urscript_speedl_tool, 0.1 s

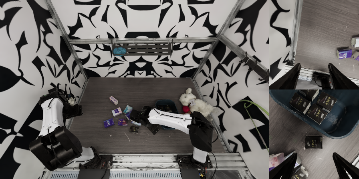R 122 722 272, 33 91 26, 62 -1 -78, 86. L -389 640 297, -2 99 14, 97 -1 25, 67. Camera 801, 0 78 63, 100 0 0

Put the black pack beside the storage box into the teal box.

speedl(in_tool([-0.021, -0.008, 0.098, 0.00, 0.00, 0.00]), a=5) # right
rq_move(0) # right
speedl(in_tool([0.000, 0.000, 0.000, 0.00, 0.00, 0.00]), a=5) # left
rq_move(56) # left
